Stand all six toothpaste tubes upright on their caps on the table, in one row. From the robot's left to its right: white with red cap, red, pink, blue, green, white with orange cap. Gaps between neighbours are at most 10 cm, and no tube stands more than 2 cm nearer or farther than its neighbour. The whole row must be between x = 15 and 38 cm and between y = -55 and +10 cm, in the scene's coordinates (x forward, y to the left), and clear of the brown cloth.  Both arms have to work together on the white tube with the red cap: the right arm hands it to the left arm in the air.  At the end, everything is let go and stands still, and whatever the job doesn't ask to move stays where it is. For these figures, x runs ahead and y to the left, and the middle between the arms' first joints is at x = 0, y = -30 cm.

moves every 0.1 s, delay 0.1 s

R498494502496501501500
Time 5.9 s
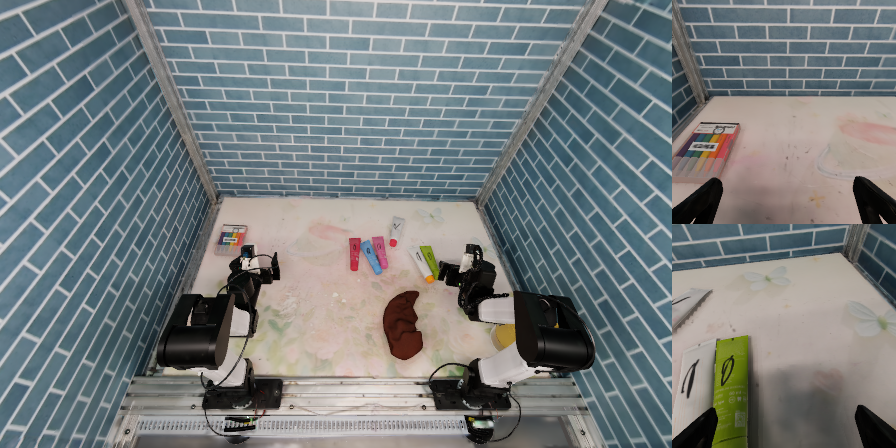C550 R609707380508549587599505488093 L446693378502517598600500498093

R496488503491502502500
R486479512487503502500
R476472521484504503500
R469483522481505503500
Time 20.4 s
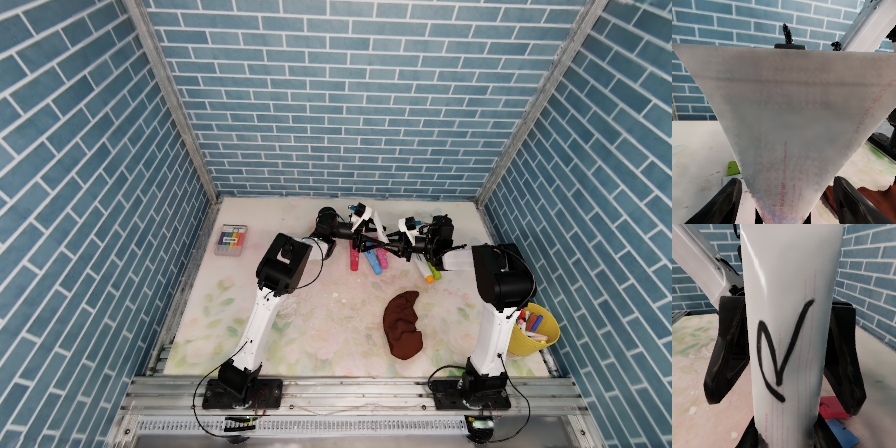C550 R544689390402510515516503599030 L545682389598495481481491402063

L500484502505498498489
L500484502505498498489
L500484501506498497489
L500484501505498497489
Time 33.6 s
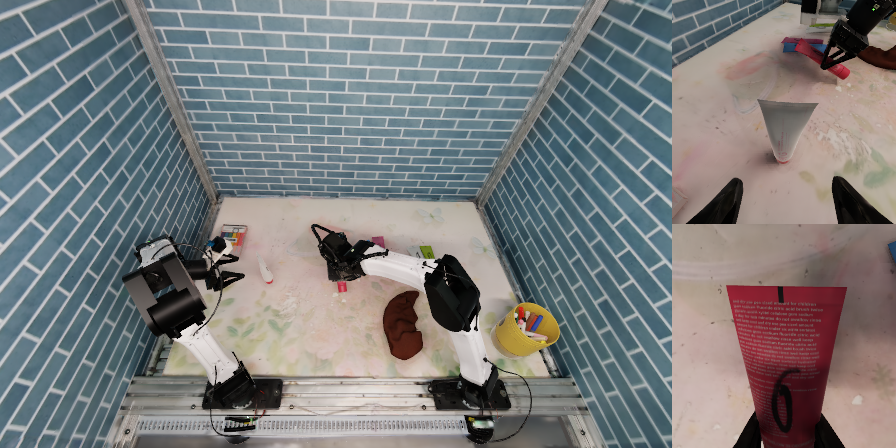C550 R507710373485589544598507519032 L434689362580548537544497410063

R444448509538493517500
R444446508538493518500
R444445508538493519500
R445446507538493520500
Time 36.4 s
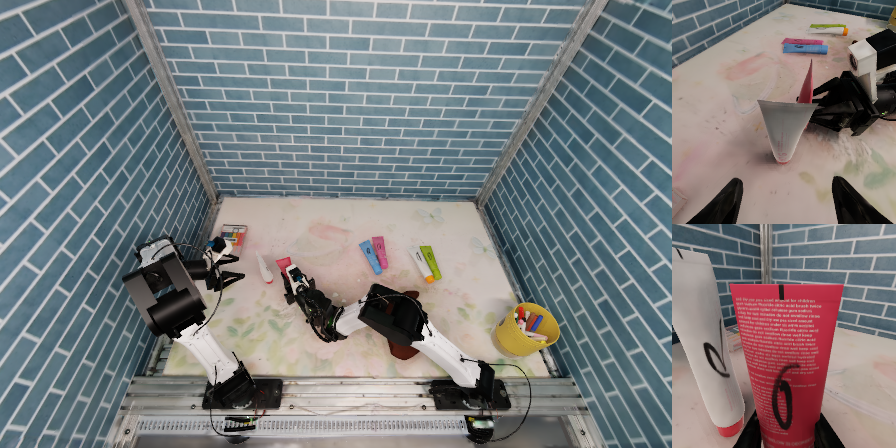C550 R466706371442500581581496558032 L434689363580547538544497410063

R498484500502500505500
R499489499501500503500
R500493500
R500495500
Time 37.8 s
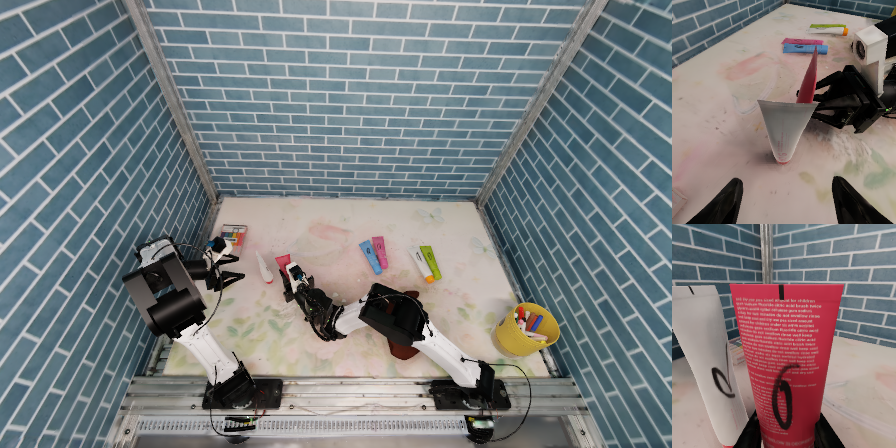C550 R466701371442496581581498558032 L434689363580547538544497410063

R500503499
R500503499
R500502499
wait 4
R500508500498500500509
R499514500495500499500
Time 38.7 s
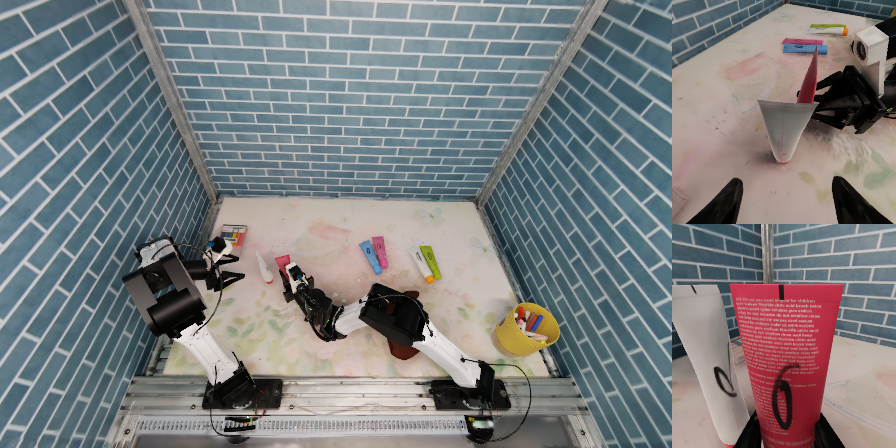C550 R466702370442497581581498558032 L434689363580547538544497410063

R499518500496500499500
R499521500497500499500
R500520500
R500523500
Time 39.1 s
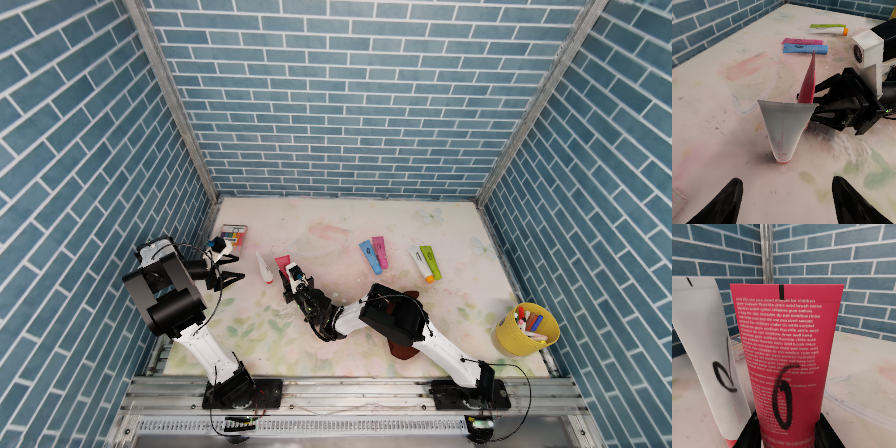C550 R466703370441498581581500559032 L434689363580547538544497410063

R500523500
R500523500
R500521500
R500519501
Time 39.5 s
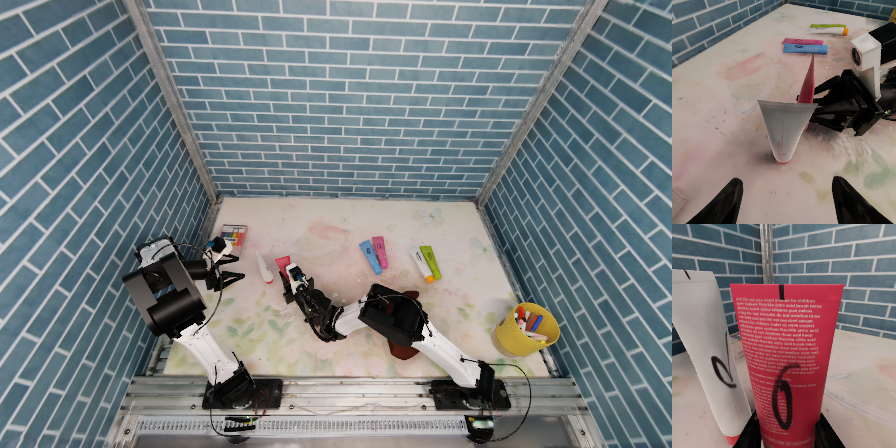C550 R466705370441499581581500559032 L434689363580547538544497410063

R500515500499500499529
R500507500499500500529
R500505500499500499516
R500504500
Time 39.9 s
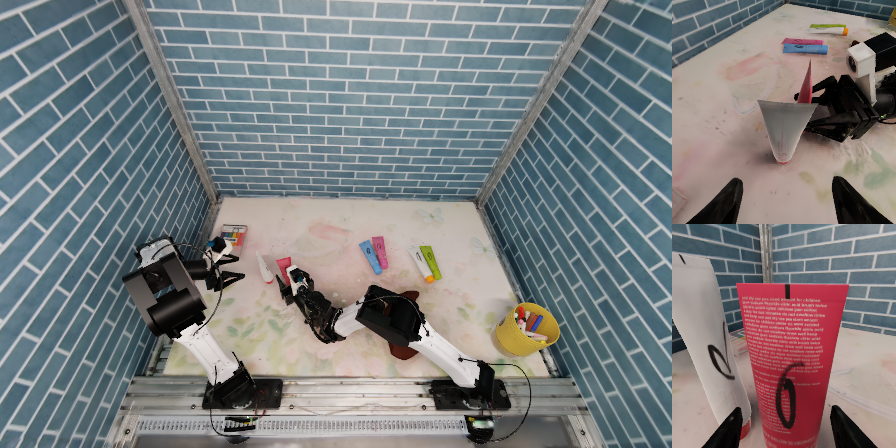C550 R466707370441498581581501559060 L434689363580547538544497410063

R502502497498500497500
R504500495497500496500
R508497489496500495500
R513493485495500494500
R516481481494501494500
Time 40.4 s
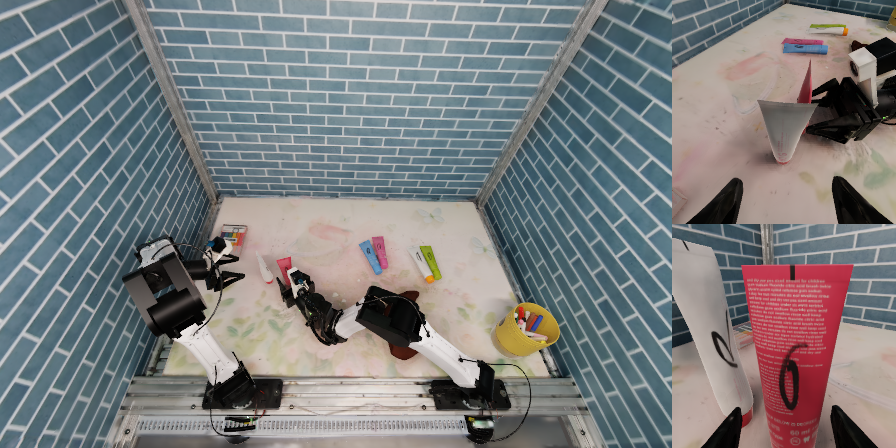C550 R467709368441502581581500559060 L434689363580547538544497410063

R517473479493501495500
R517474485489503494500
R517482491484505492500
R525491500479507489500
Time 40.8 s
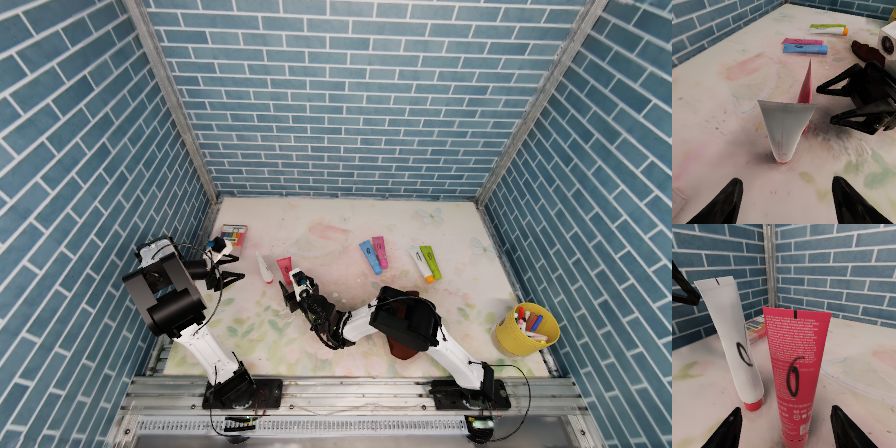C550 R470700362441508580581503559060 L434689363580547538544497410063

R535500505476508486500
R546508509474508484500
R553513513473508483500
R547518512478507485500
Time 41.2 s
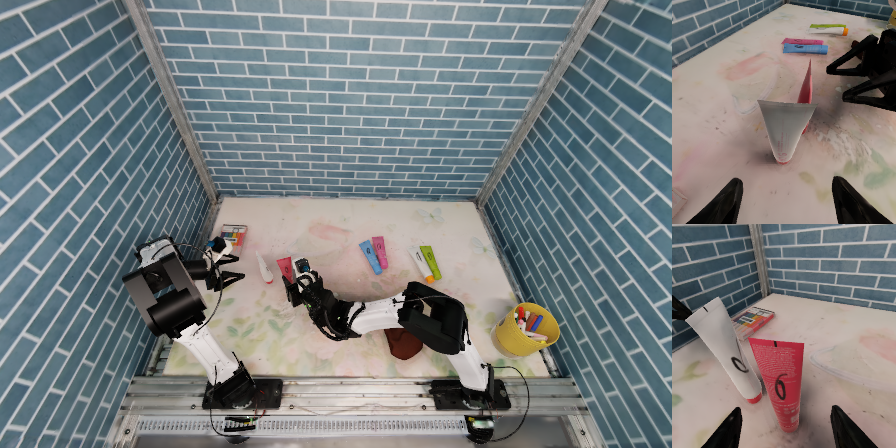C550 R477693363447529580584509553060 L434689363580547538544497410063

R549521512479506486500
R548520510479504487500
R548515509480503488500
R550509511480503489500
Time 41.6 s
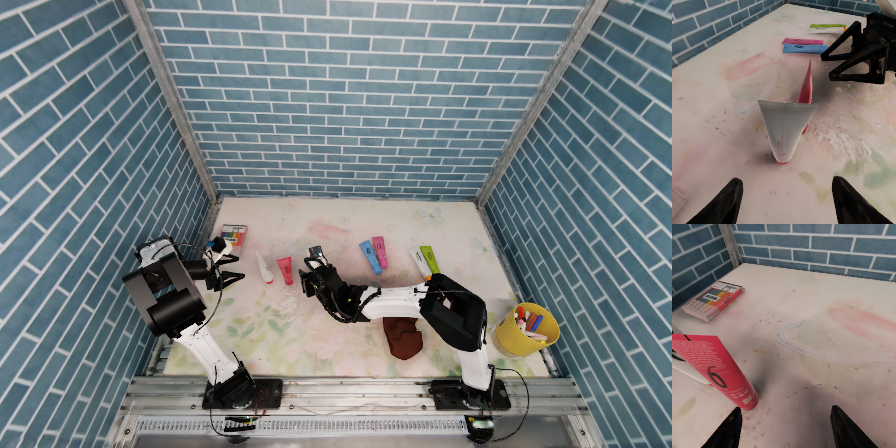C550 R487696369455546577588510546060 L434689363580547538544497410063

R552507513481504490500
R552507512480504490500
R538503506485502493500
R537501506485501493500
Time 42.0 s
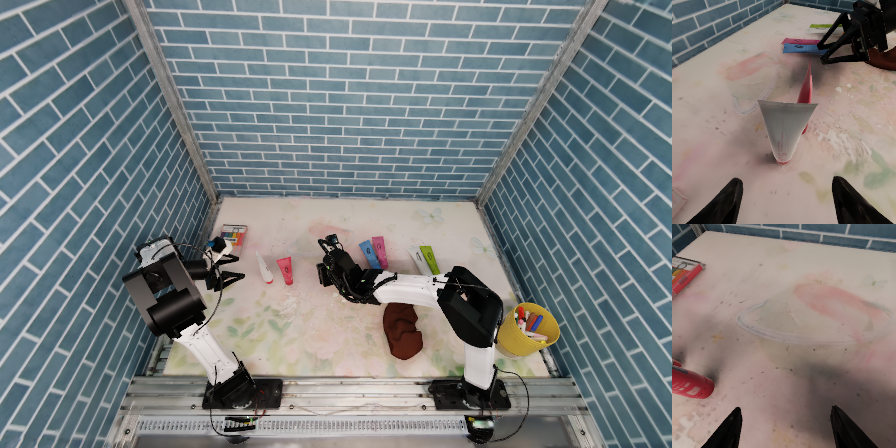C550 R502699376464563569592510538060 L434689363580547538544497410063

R540501507485501493500
R545500511483502493500
R538498507487502494500
R539498507486502494495
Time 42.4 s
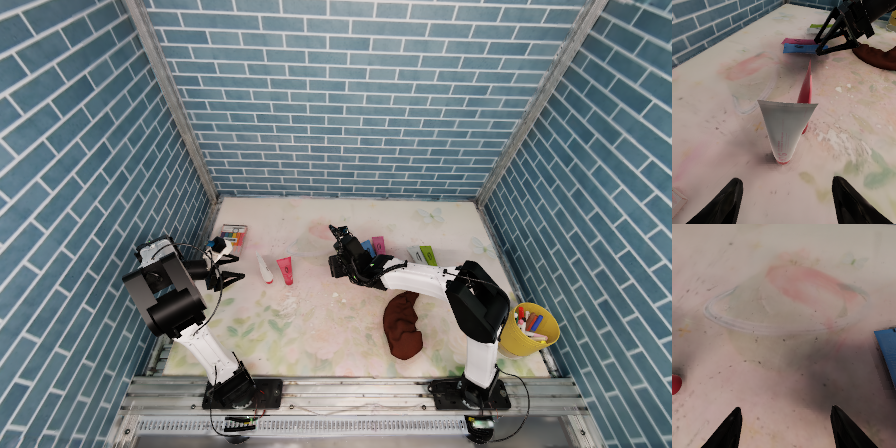C550 R512700382470572562594511533060 L434689363580547538544497410063

R540500505485501493495
R544500508483501493500
R538502505486500493500
R541508504484501492495
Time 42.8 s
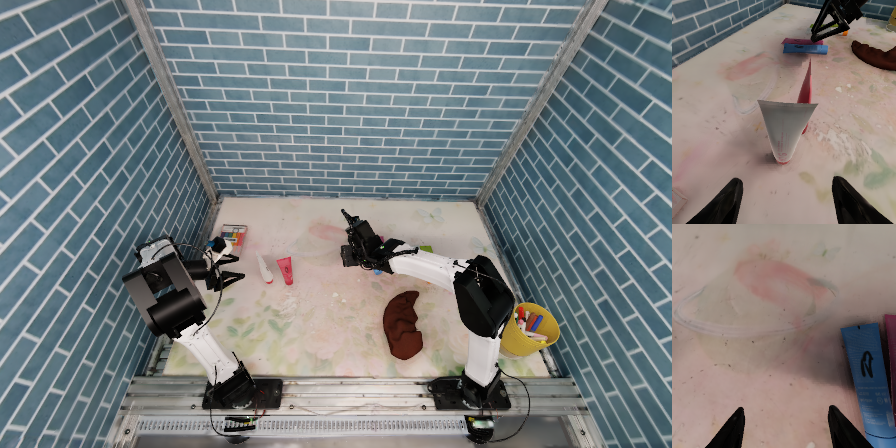C550 R520698387473578556595512529056 L434689363580547538544497410063

R542515502481500490495
R543518503479500490500
R547521504476501489500
R550523502475502488500
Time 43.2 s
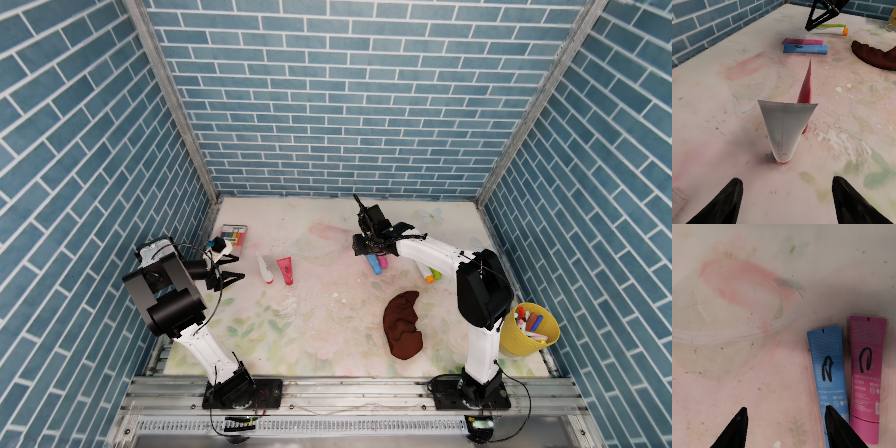C550 R530698393478585548597511524052 L434689363580547538544497410063

R543522497476501489500
R537521490476500490495
R532519486476500490495
R529517485478500491495
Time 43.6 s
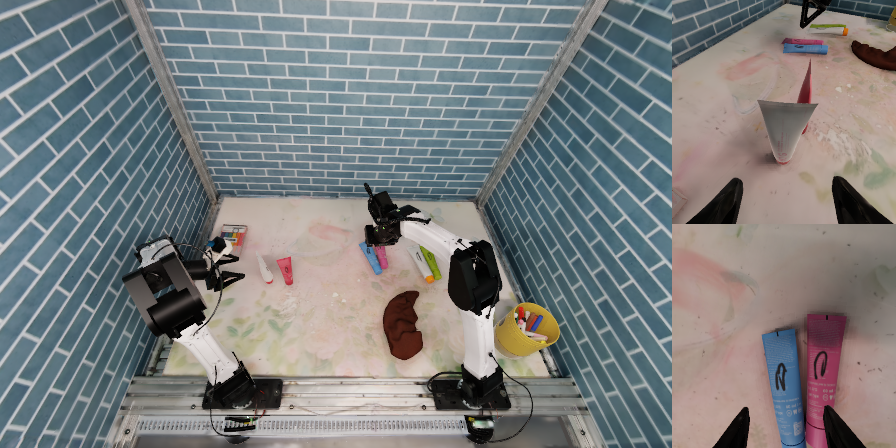C550 R541702400487593535598508517049 L434689363580547538544497410063

R526515484480500492500
R523513481482500493500
R522512482483500494500
R520511483482501494500
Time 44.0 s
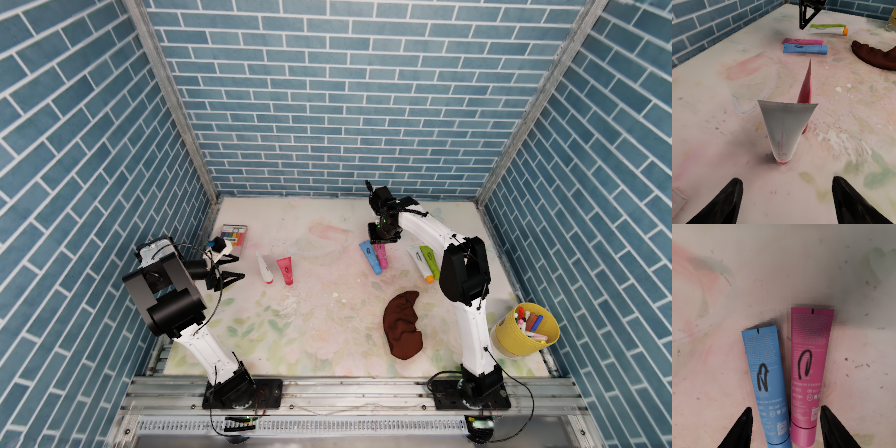C550 R544704402491597525599505515046 L434689363580547538544497410063

R520512484482501494500
R520512483482501493500
R520513480481501493500
R518512479480502493500
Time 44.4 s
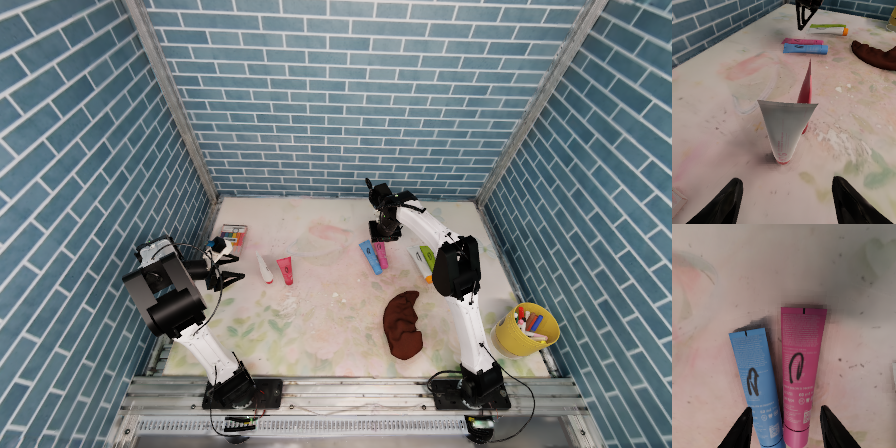C550 R546706403495599516599503512046 L434689363580547538544497410063

R516509478483501494500
R516508476485501495500
R516506474486501496500
R514504479489501497500
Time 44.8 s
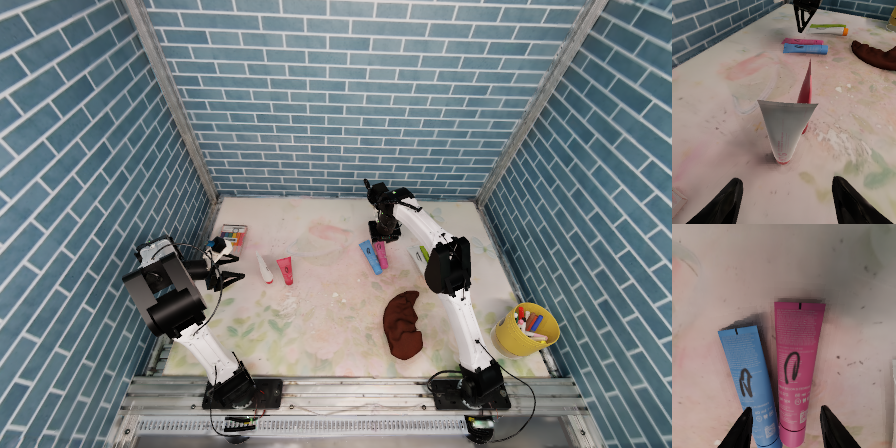C550 R547708403498600510599501512046 L434689363580547538544497410063

R513503482490501497500
R512503484491501497500
R511503486492501498500
R508503489494500498500
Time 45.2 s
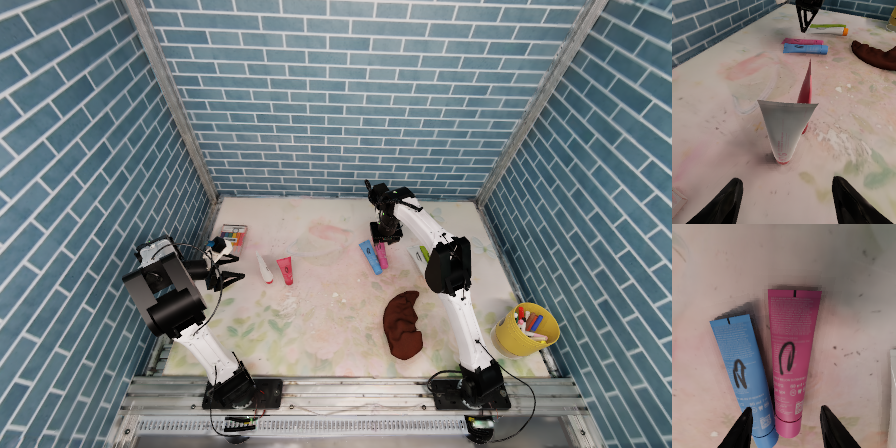C550 R549708401499600505599501511046 L434689363580547538544497410063

R504503492496500499500
R501503494497499499500
R500503497
R500502498
